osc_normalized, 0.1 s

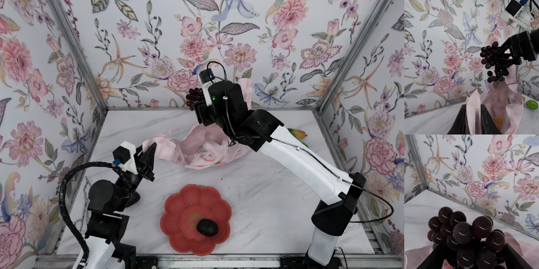R 393 42 393, 88 32 -36, 39 -90 17, 69. L 261 208 335, 87 -43 25, -45 -89 2, 17. Camera -135 59 868, 64 0 -77, 0 -100 0

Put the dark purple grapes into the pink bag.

[0.000, 0.000, 0.000, 0.000, 0.000, 0.000, -0.31, 0.000, 0.000, 0.000, 0.000, 0.000, 0.000, 1.00]
